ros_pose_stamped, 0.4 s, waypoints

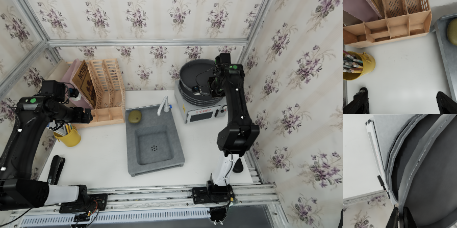R 421 -331 283, 46 -3 -89, 89 8 45, 5. L 303 299 263, 46 -3 -89, -6 -100 1, 87. Camera -151 -71 844, 62 -6 -78, -7 -100 2
right_pose: {position: {x: 0.4206, y: -0.3307, z: 0.2831}, orientation: {x: 0.663, y: 0.710, z: 0.151, w: 0.181}}
right_gripper: {position: 0.0047}
left_pose: {position: {x: 0.3034, y: 0.2988, z: 0.2634}, orientation: {x: 0.971, y: -0.028, z: 0.235, w: 0.011}}
left_gripper: {position: 0.0867}

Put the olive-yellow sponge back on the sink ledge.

right_pose: {position: {x: 0.4285, y: -0.3317, z: 0.2608}, orientation: {x: 0.662, y: 0.718, z: 0.152, w: 0.154}}
right_gripper: {position: 0.0000}
left_gripper: {position: 0.0875}
